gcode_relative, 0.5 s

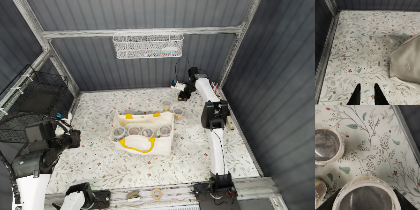R 572 -226 101, 35 35 -87, 88 -45 17, 68. L 225 322 262, 75 0 -66, 0 -100 0, 21. Camera -115 -22 825, 64 -4 -76, -7 -100 -1

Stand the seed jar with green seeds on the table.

T1 G91 G1 X-2.3 Y0.4 Z-12.1 A-0.1 B0.8 C0.1 S61.8
T2 G91 G1 X0.0 Y0.0 Z0.0 A0.0 B0.0 C0.0 S21.4
